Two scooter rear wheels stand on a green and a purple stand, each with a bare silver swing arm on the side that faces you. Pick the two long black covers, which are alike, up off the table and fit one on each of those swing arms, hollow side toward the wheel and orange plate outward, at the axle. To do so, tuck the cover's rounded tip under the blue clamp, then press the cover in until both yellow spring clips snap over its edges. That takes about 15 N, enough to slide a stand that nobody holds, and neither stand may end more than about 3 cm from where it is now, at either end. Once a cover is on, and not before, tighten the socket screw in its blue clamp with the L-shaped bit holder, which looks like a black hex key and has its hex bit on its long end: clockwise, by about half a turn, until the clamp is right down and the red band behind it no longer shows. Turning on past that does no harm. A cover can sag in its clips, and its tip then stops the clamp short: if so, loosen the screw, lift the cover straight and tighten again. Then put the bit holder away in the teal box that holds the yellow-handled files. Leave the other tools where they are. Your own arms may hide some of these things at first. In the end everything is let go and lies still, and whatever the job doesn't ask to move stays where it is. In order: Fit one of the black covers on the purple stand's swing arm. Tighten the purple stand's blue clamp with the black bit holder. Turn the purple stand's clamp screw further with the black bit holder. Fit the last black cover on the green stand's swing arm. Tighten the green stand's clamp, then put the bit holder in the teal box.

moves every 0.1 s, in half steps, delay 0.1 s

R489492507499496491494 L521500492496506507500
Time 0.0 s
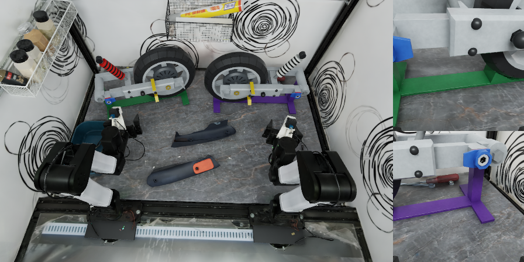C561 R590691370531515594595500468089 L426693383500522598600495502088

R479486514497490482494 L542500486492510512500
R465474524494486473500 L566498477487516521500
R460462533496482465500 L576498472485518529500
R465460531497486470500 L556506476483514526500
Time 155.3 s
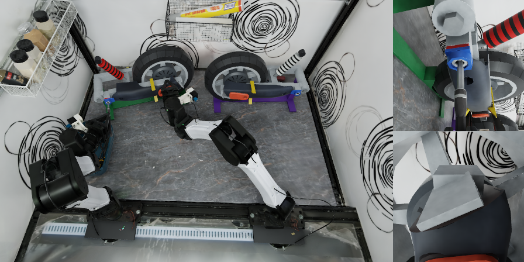C561 R469684416477502597500600498056 L411684378529513595522403507009

hold
L500502500495500509491
L499502502493500523491
L499502502488498536491
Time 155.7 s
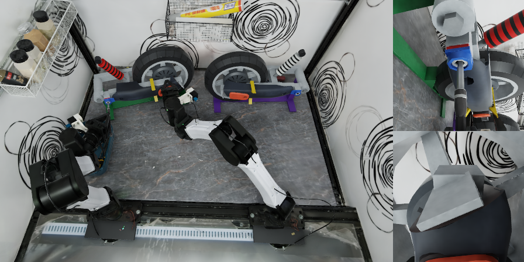C561 R469684416477502597500600498056 L411684378529515595524403508009

R500498500498500499490 L497504501487498546491
L497504503487500553491
L495506503487500555491
L495506503486500556491
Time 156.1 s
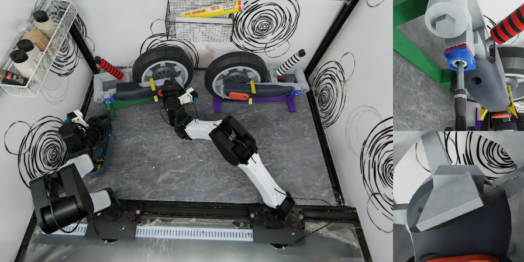C561 R469684416477502597500600498056 L411683378524526593543411514009

R499496502497500501490 L496506501487500559491
R499496502 L496506501487500559491
R500496500496500499490 L494506500485500558491
R500494500 L494504500485500558491
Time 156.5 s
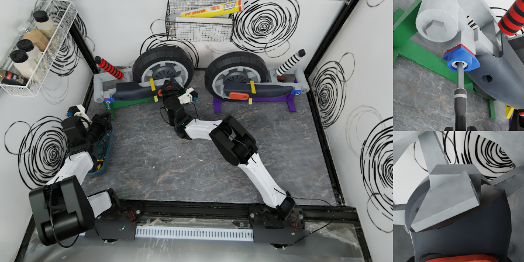C561 R468684416477503597500600497056 L411683378515538591566427519009

R500494500 L494504500485500558491
R502494501 L494504500485500558491
R502494501 L493504502486500556491
R502494501496500499490 L493504502486500556491
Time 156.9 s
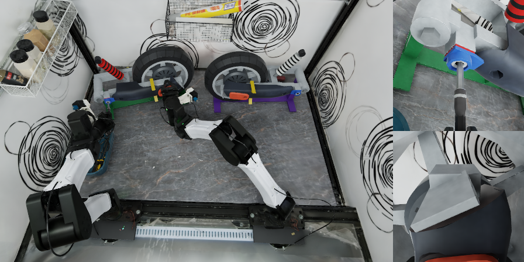C561 R468684416477503597500600497056 L411683378503548588584450524009

R502494501 L492504504486500556491
R502494501 L492504506486500556491
R502494501496500499490 L492504506486500556491
R502494501 L491504508486500556491
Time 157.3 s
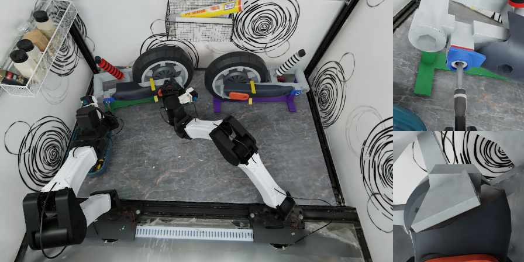C561 R468684416477504597500600496056 L412683379490553584594477526009

R502494501494500498490 L491504508486500556491
R502494501 L491502508486500556491
R502494501 L491502508486500556491
R502494501 L491502508486500556491
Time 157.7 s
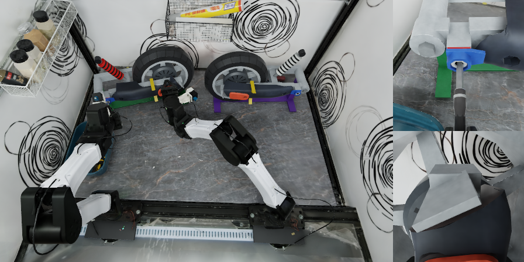C561 R468684416477505597500600495056 L412683379475554580596506526009

R502494501 L491502508488500557491
R502494501494500498490 L491502508488500557491
R502494501 L491502508488500557491
R502494501 L494502506489500555491
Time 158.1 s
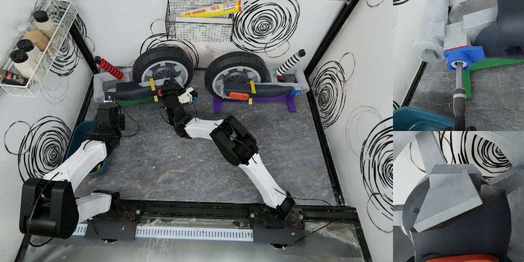C561 R468684416477506597501600494056 L412683379461551577591535523009

R500494500 L494502506489500555491
R499494502 L494502506489500555491
R499494502 L494502506489500555491
R499494502 L494502506489500553491
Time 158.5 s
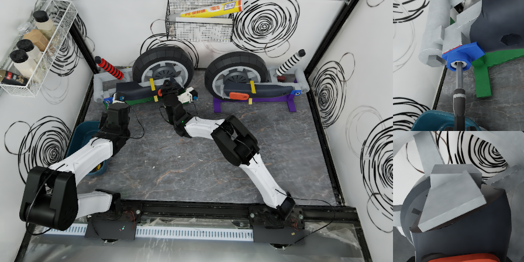C561 R468684416477509597502600491056 L412683379448544573577561518009

R499494502 L494502506491500554491
R499494502 L494502506492500552491
R499494502 L494502504492500552491
R500494500 L496502505492500552491
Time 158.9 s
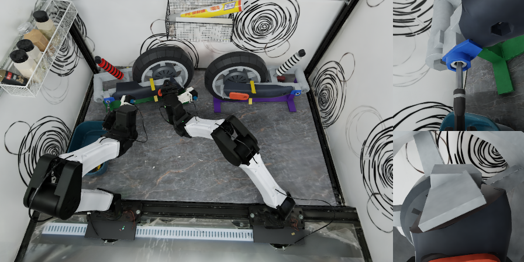C561 R468684416477509597502600491056 L412683379438533571557581512009

R501494503 L498502506492502552491
R502496501 L496500505492502552491
L497500503492502552491
L497498503490502551491
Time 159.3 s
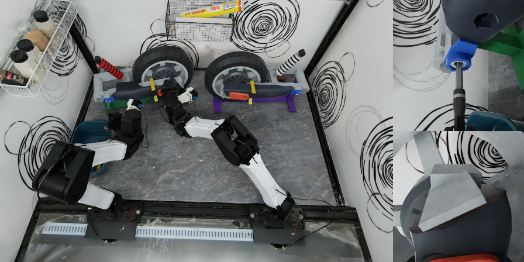C561 R468684416477509597502600491056 L412684380430519569532595506009

L497498503490502551491
L497498503490504549491
L497496503490504545491
L496496501492506533491
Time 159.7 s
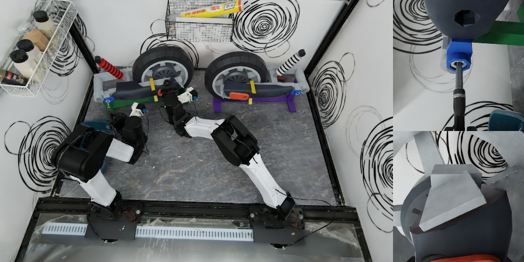C561 R468684416477509597502600491056 L412684380427504568507600501009

L497496501493506521491
L497496501496506511491
L497498501501506504491
L497500501504506501491
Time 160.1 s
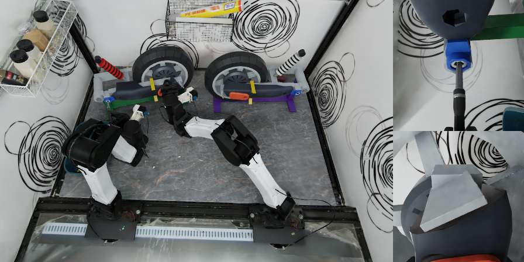C561 R468684416477509597502600492056 L412684380426500568495600496009

L497500501506506500491
L497500501507506498491
L497500501505504497491
L499498502505504497491
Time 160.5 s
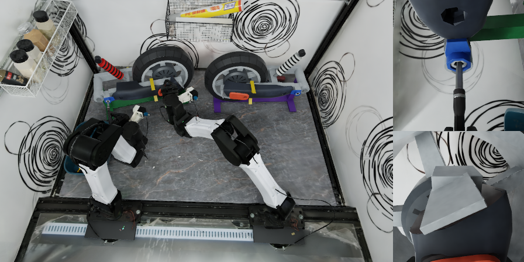C561 R469684416477508597502600492056 L412684380427499569494600496009

hold
hold
hold
hold
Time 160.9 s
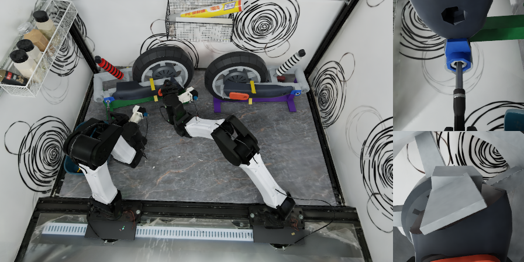C561 R469684416477508597502600492056 L412684380428498569494600497010

L502498494504500495491
L504498487505500491491
L505498478504500489491
L507498473502500488491
